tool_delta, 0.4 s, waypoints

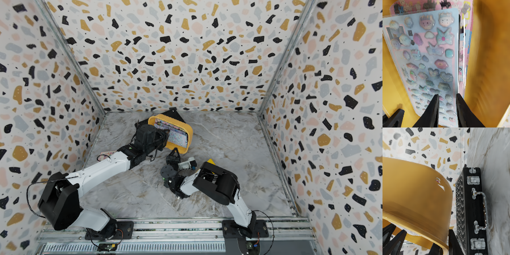R -74 749 465, 8 3 100, 2 100 -3, 6. L -113 658 510, 41 43 80, 20 -90 38, 24. Camera 880, 1 77 64, 100 -1 0

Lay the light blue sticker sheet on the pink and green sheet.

R500500500500500500494 L503469480505502500501
